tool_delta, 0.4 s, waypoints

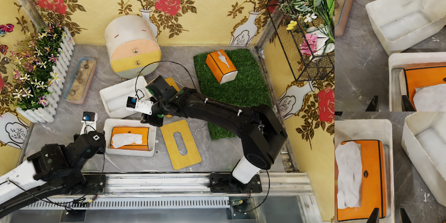R -79 709 335, -61 79 5, 9 0 100, 26. L -244 707 270, 7 67 74, 100 0 -10, 26. Camera 846, 2 89 46, 100 -2 0

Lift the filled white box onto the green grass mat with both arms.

R504504494502501498499 L505498499504506497499
